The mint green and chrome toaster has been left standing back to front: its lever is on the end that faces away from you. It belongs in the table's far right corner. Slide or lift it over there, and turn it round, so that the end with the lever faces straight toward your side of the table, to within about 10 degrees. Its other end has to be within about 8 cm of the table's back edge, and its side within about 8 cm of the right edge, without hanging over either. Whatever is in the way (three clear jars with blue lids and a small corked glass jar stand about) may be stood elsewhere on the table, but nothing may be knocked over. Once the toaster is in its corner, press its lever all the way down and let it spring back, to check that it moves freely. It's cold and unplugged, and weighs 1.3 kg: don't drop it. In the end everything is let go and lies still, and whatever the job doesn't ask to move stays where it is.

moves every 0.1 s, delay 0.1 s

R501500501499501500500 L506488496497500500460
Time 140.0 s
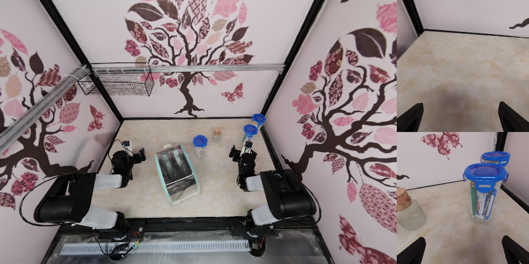C550 R564673361518525595598507479093 L402678362488539591599500513092

R503500502 L513477492494499499460
R504500502497502500500 L518463489493499499475
R505498504498502500500 L520457489492498498495
R505496505498502500500 L517466484488496498500
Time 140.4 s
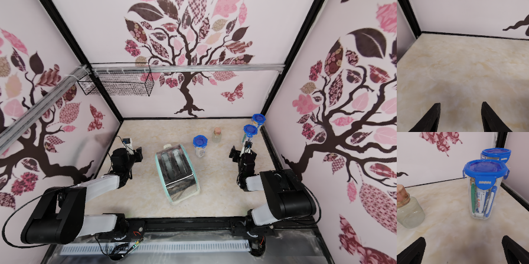C550 R564675361518529594598506479093 L408666361491541591599499511049

R505492505 L509487484486495499500
R506491505500503500500 L509491481485495500500
R506491505500503500500 L510487480485495500500
R507491506499504500500 L516473479486495499500
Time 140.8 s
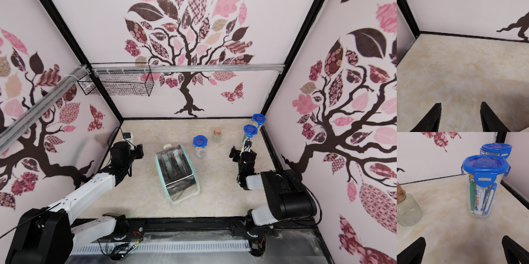C550 R565675361519532593597505478093 L412661358490550586599500512049

R507491505500503500500 L510474484491495499500
R508491504500504500500 L511478481491494499500
R508491504500504500500 L514485476488494500500
R508491505499504500500 L520479474488494500500
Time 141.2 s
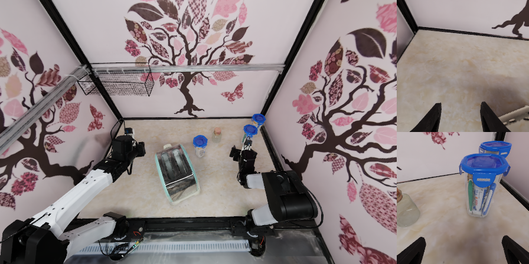C550 R566675362520534592597504477093 L419652354490557581599499513049

R508489505500504500500 L514480480492495500500
R508490504500504500500 L512487477492493500500
R508491504500504500500 L515494473491492501500
R509491504500505500500 L523490471491492501500
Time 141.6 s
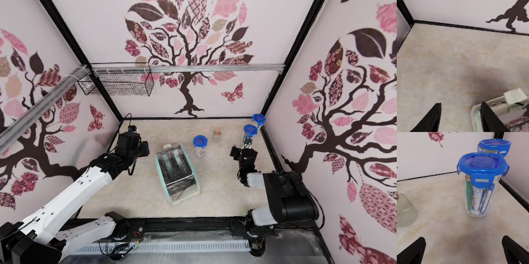C550 R567676363522537590597503475093 L429645347490564576599499514049

R508490504501505500500 L516490479494493501500
R509490504501505500500 L513495479494491501500
R509490505500505500500 L514499476494490501500
R509489506500505500500 L522498473494490501500
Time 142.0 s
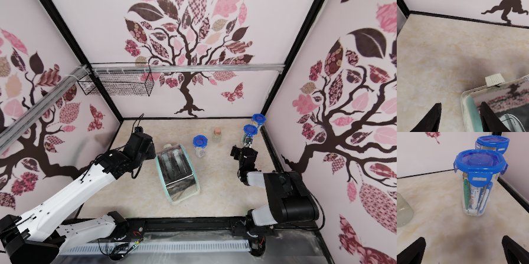C550 R568676363524540589596502473093 L439643340489569571599499516049

R508489505501504500500 L516497479497492501500
R509490504500504500500 L512498479497490502500
R509490503500504500500 L514499477497490502500
R509489505500505500500 L521498475497490502500
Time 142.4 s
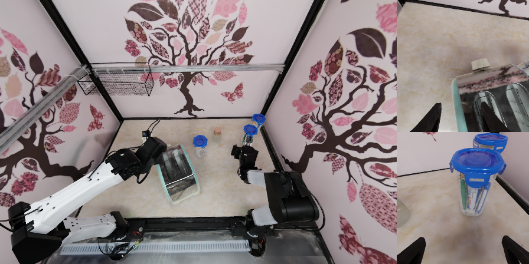C550 R569676364525542587596501472093 L447643334488572568598499518049

R507488505501504500500 L515499480498492502500
R508489504501504500500 L511499480499491502500
R509490504500505500500 L514498479499490502500
R509489504500505500500 L519496478499491502500
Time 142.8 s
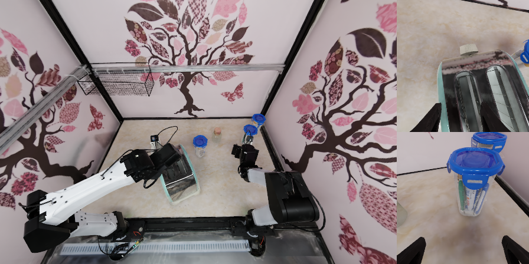C550 R570676365526544586596500471093 L457644327486575565598499521049

R508488505501504500500 L515497481499493503500
R508489504501504500500 L507498484499492504500
R508490503501504500500 L504497486500493504500
R507489504501504500500 L505496488500494504500
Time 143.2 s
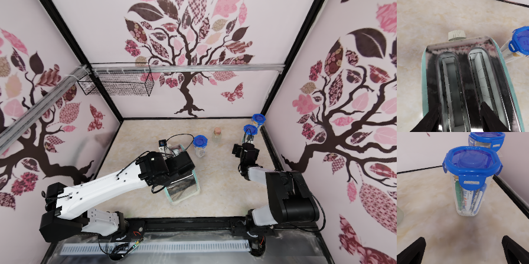C550 R571676365528546585595499469093 L467644321486577562597498525049

R507489504502504500500 L504497488500495504500
R507489504502504500500 L501497491500495504500
R507489503502504500500 L499497493500496504500
R507489503502504500500 L498497494500497505500
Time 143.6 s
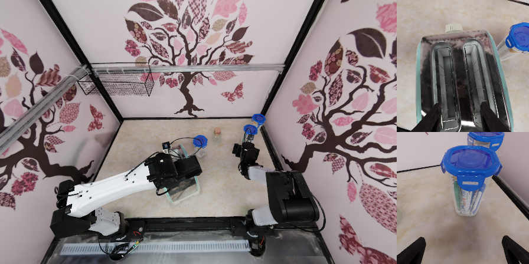C550 R571676365529547584595498468093 L471644318484578561596497529049

R507489504502504500500 L498497494500497505500
R507489504502504500500 L499498493500498505500
R505490503502503500500 L499498493500498505500
R503493502 L497498495500498505500
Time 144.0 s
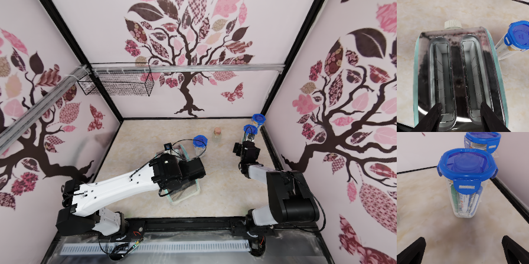C550 R573675366531546583594499466093 L473644316483578560595498530049

R502495500 L495498497500498504500
R502495501 L492498499500498504500
R502495501 L492498499500499505500
R501496501 L492498499500499505500
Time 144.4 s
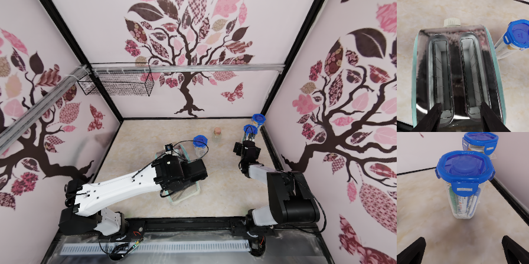C550 R573674366532546583594499465093 L474644315483578560595497531049

L492498499500499505500
L494498499501500504500
L496498500501500503500
L497499501
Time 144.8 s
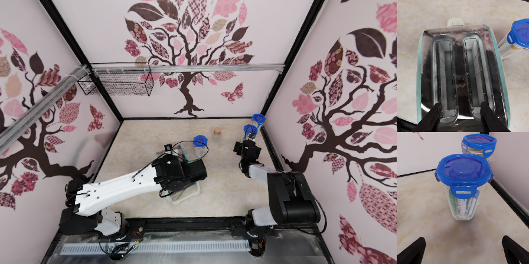C550 R573673366532546583594499465093 L472644315480578559595500531049

L499499501
hold
hold
hold
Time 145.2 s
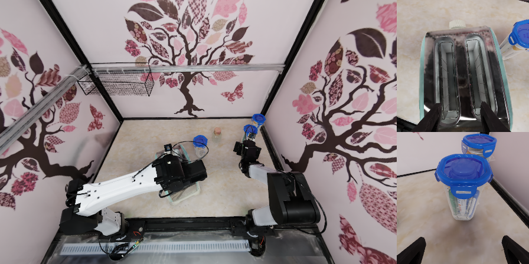C550 R573673366532546583594499465093 L472643315479577560595502531049

hold
hold
R503504508 L499503506500498500500
R507508516 L498507512500497500500
R512513529 L496513520500494500500
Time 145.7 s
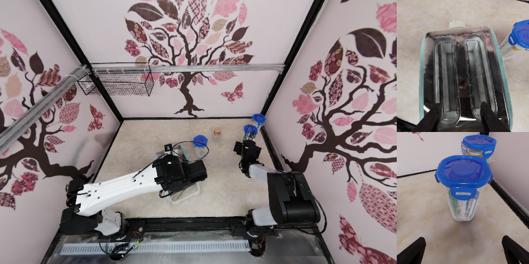C550 R575673368533545583593499464093 L472644315478577560595502532049

R513518535 L494517526500493499500
R507514528 L495515520500495499500
R505508526501496500500 L497519516
R503505525501496500500 L499520512
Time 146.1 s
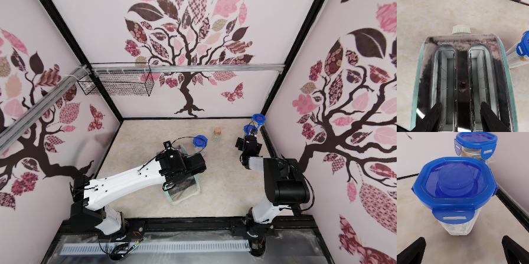C550 R579677376534546582592499462093 L470647321475577558592501538049

R505506527501496500500 L499522512500500500500
R502508518500496499500 L499515510
R500510514499496499500 L500511509
R500510512498497499500 L500512507
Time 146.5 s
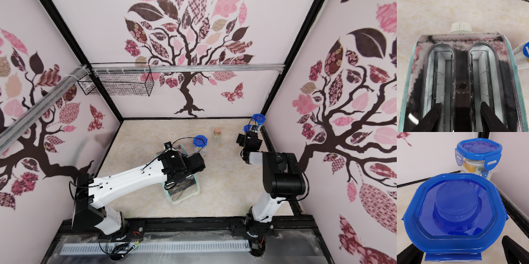C550 R581676383534545583593501462093 L469652324474577558592502539049

R501509514499497499500 L498513507
R501510512498497500500 L498512506
R501513509497497500500 L499511506
R500514509497497500500 L499510506
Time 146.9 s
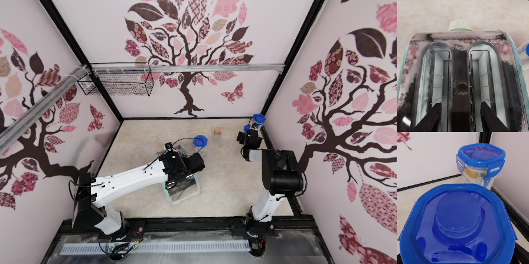C550 R583675387534543584593501462093 L469655325474577558592502539049

R500516508496497499500 L498510506
R499517507496497499500 L498509505
R499516504496497499500 L498507504
R499514503497497500500 L498505503
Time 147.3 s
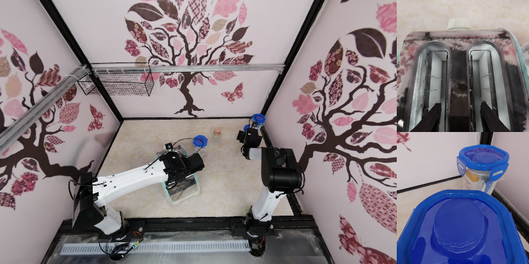C550 R583676389533543584593501463093 L469657326474577558592502539049

R498513501497497500500 L498504503
R498513501497498500500 L498504502
R498513501497498500500 L498503502
R499513501497498500500 L498502501
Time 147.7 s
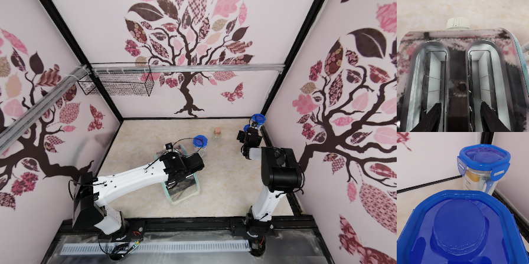C550 R583676390533544584593501463093 L469658327474577558592502539049

R498511500497498499500
R499507500
R499503500
hold
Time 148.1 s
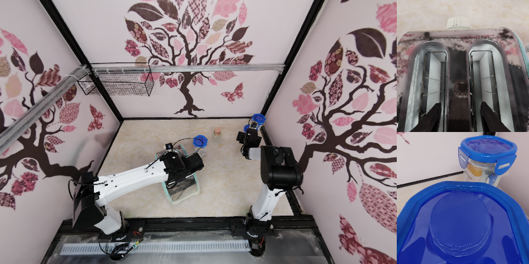C550 R583679390532546583594499465093 L469658327474577558592502538049

hold
hold
hold
hold
R500500500500500501471 L500499500500500499460
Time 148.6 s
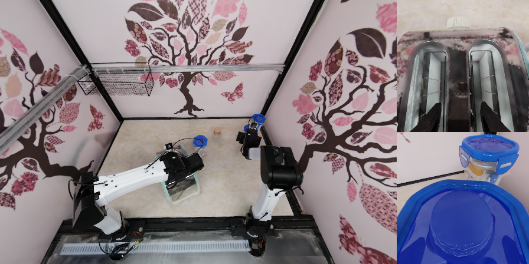C550 R583679390532546583594499465093 L469658327474577558592502538049

R500500500500500500471 L500499500500500499460
R500499500500500500485 L500500500500500499465
L500499500500500499465
L500499500500500499465
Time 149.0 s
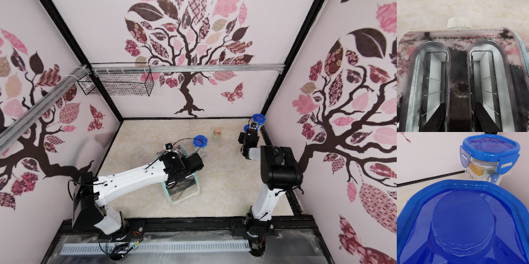C550 R583679390531546583594499465068 L468658327474577558592502538037

R500500500500501500495
R500488500500501500505 L501488500
R500477500 L500476500
R500466500 L501464500
R500457499 L501452501
R500458500504500500500 L501455504505501501490
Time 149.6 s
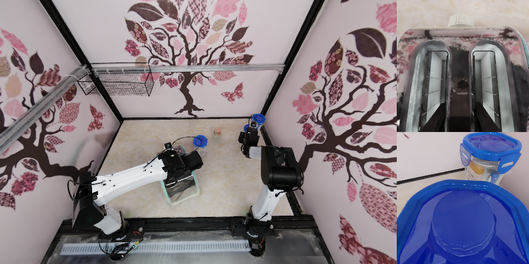C550 R583679389531550581594498465068 L468657325475581553592503539036

R501459504507500500500 L500461509509501501490
R501461506509500499500 L498468511511500502490
R501462508510501499500 L498471511511500502490
R501460510512501499500 L499471512512500502490
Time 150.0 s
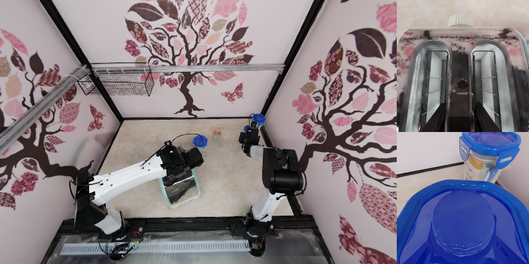C550 R582678387531555578594496466068 L469654323476584549592504538036

R501459510512501499500 L500470513513500501490
R501462510512501499500 L501472514513500501490
R501470508510501499500 L499476514512500501490
R501483505506500499500 L497482513511499502490
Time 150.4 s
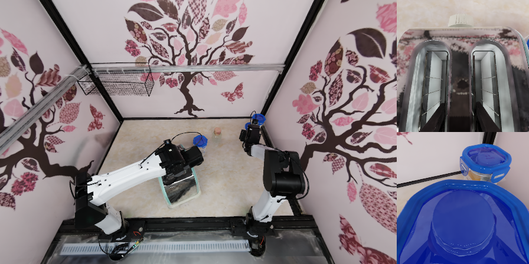C550 R583669389531548582594499465068 L470650324477583551592502538036

R501495503 L494487511510499504490
L494490509508499504490
L496492507507499503490
L498493506505500502490
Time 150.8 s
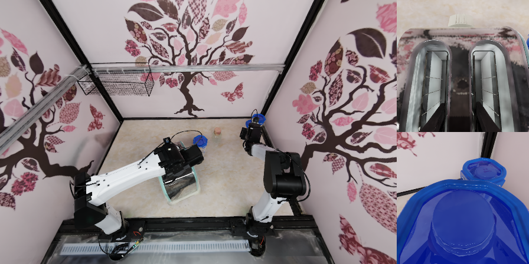C550 R583668390531546583594499465068 L468648326475580555592503539036

L499495504504500500490
R500502500 L500497503
R500503500 L501498502
R500503500
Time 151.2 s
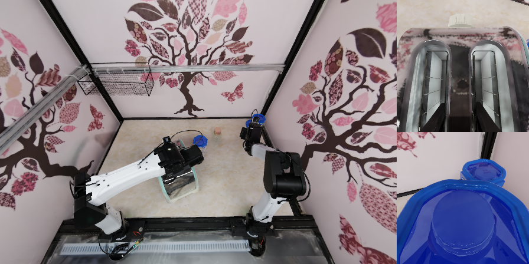C550 R583667390531546583594499465068 L468647327474578557592503539036

R500503500
R500503500
R500503500
R500503500
R500503500
R500503500
R500503500
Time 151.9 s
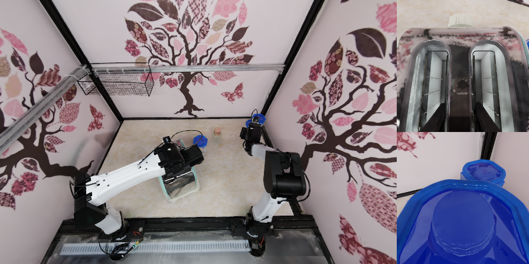C550 R583667390531546583594499465068 L468647327474578557592502539036

R500503500
R492499507499498500500 L495500499500504499490
R483496515500495500500 L490500499500509498490
R474493523499492500500 L486500498501514496490
R466494526498490500500 L486498498500518495490
R466499523497489501500 L491499500500517495490
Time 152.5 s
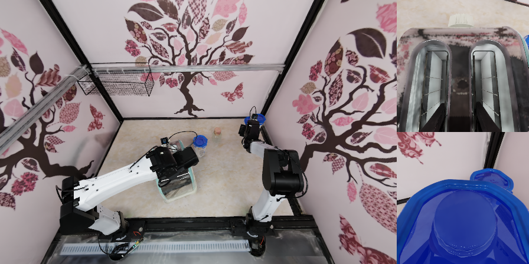C550 R580664396529543585595500468068 L464647326480577560595501531036

R466505523496488501500 L500501502499519493490
R466511524495488501500 L510504502499521491490
R468512523494488500500 L517505502498521489490
R464511523495487500500 L522502501499523488490
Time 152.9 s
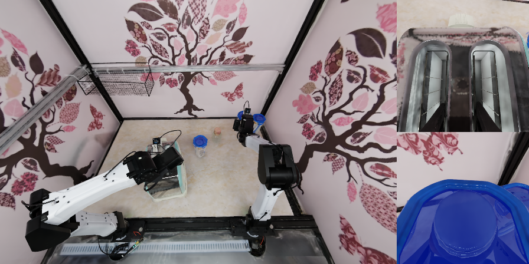C550 R569662407520543588598500478068 L456646325488577563599503515036

R463509524495486500500 L525499502500524486490
R466508523496487500500 L527497503501523485490
R464508523496486501500 L530494503501525484490
R461509522496486501500 L534492504502526484490
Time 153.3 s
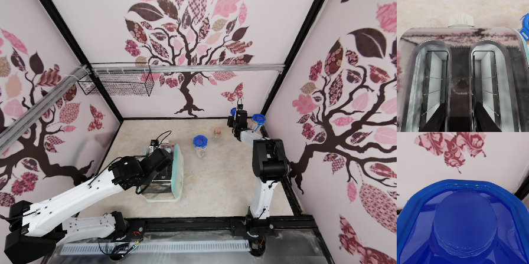C550 R560662416510543590599499489068 L453647323499578563600503498036

R463509520495486500500 L537491505503526482490
R459509518495485500500 L541488505504527481490
R455509516495484500500 L544485505505529480490
R458510513496486500500 L546482506505528480490
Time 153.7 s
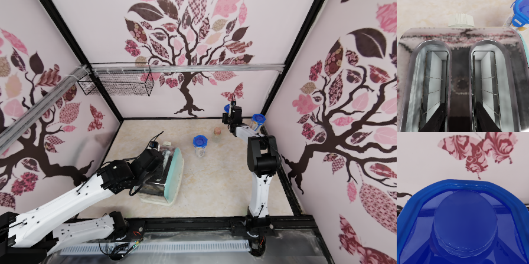C550 R552663423502543590600499498068 L452649321508579561598503483036

R454510508496485500500 L549479506506529479490
R451511504495484500500 L551477506507531478490
R455510503495485500500 L552475507507530477490
R452508501496485500500 L553473506508532476490
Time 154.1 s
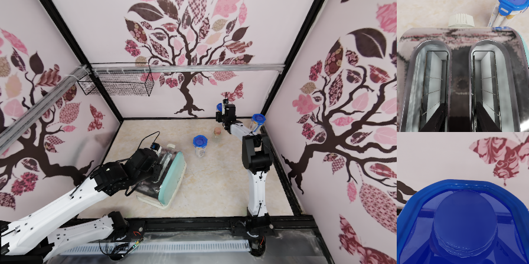C550 R537663428490544589599499512068 L452650320519580557593503464036

R451507498496485500500 L554470505509533476490
R454508496496486500500 L555468505509532475490
R452508495496486501500 L556466504509533475490
R450508494496485501500 L557464503510535474490
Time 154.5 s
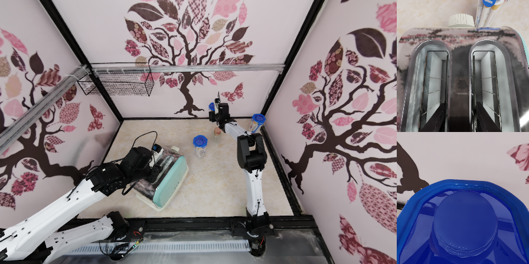C550 R524663429480544588597499523068 L453651319528581551586502449036

R454508494496486500500 L556463503510534474490
R453509494496486500500 L556462502510535473490
R451510495496486500500 L557460500510537473490
R456511496496487500500 L556460500510535473490
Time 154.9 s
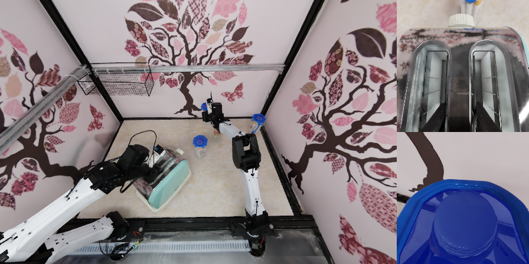C550 R513663429471544585595499533068 L454651318536581546578501437036

R455517496496486500500 L557459498510537473490
R455523496496486500500 L557458496509540472490
R465522497496489499500 L556458497508536472490
R476531495495491499500 L556458495507538472490
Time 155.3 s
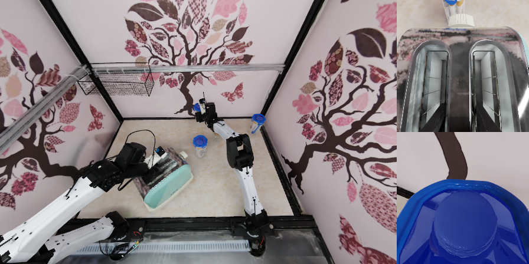C550 R500666431463543582591499542068 L456651317544581539565501424036

R485537493495493499500 L556457492506541472490
R491534494496495500500 L555454490505544471490
R493530494498496501500 L555452489505545469490
R495526494498496501500 L555450487505545467490
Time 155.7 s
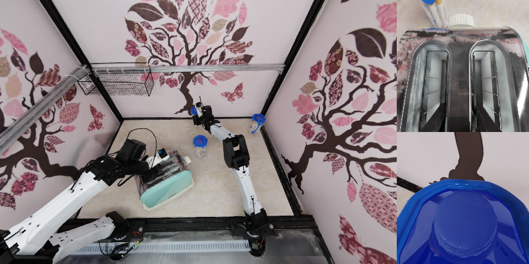C550 R496674430460546579589499546068 L457652316550582527549499413036

R495523495498496501500 L555450485503545466490
R495517495499496501500 L554453482501544466490
R494514495498496501500 L552456481499543465490
R494512494498496501500 L549463481498536465490
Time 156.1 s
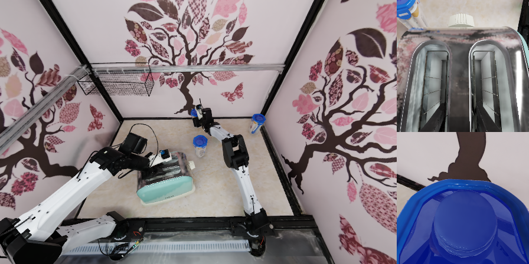C550 R496678430460545579589499546068 L460650315556582512522500402036

R494511494498496501500 L546469482496529465490
R495511494498496501500 L544472484495523465490
R495511494498497501500 L543476485494520465490
R496511494497497500500 L542481485493518465490
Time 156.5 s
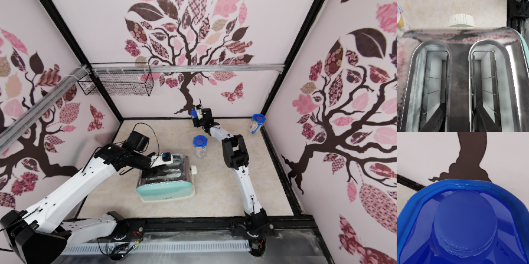C550 R495678430459545579589499547068 L461651314558581507511501401036

R497509496 L542483486492516465490
R499506498 L543480487493516465490
R499506498 L544476489494515465490
R500506498 L544472490494515464490
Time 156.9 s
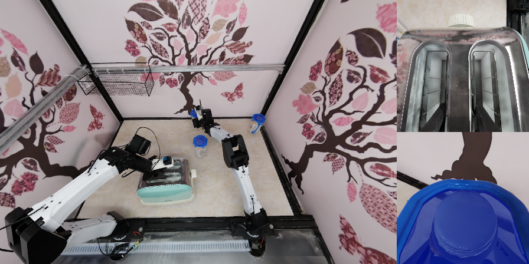C550 R495679429457545578588500548068 L461657313557582505509499400036

R500506498 L543474489494515465490
R501506498 L542476488493515466490
R500505498 L541478487492515467490
R500505499 L541479486491514467490
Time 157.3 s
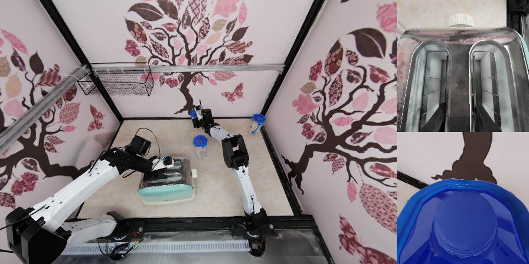C550 R495679429457545578588500548068 L461658313559581505509500400036

R500505499 L541479487491514467490
R501505499 L541479487491514468490
R501505499 L541478487491515468490
R501505499 L541478488491515468490
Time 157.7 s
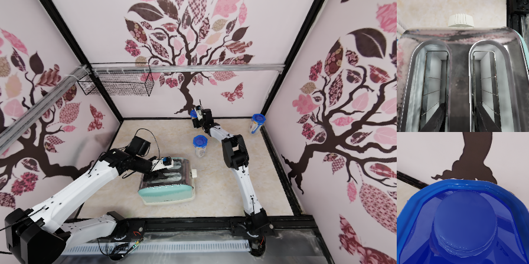C550 R495679429457545578588500548068 L461658313559580506509500400036

R500505498 L541478488491514468490
R500505498 L541478487491514468490
R500504499 L540477487491514469490
R501505499 L538475488492514470490
R500504499 L537475487492514471490
